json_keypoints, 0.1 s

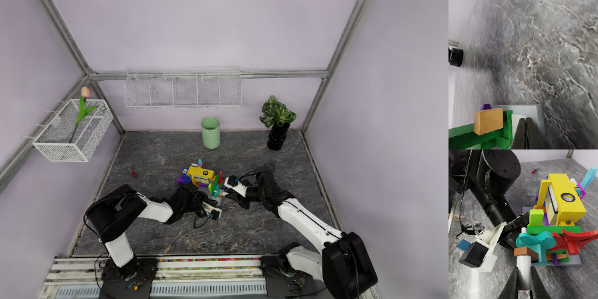R 237 -80 154, 24 84 -49, 96 -27 2, 14. L 260 -18 24, 34 -75 -57, -66 25 -71, 0. Camera -117 -55 878, 63 -1 -77, -2 -100 0
{"right": {"points": [207.3, -180.3, 212.6, 220.0, -75.3, 153.4, 253.2, -84.6, 154.1]}, "left": {"points": [219.6, 71.2, 93.2, 253.6, -15.9, 17.4, 266.7, -20.9, 31.6]}}

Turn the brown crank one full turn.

{"right": {"points": [202.0, -177.6, 206.5, 215.2, -73.4, 146.7, 242.4, -80.7, 146.8]}, "left": {"points": [216.7, 75.0, 86.8, 249.5, -8.3, 6.2, 263.2, -13.6, 19.7]}}
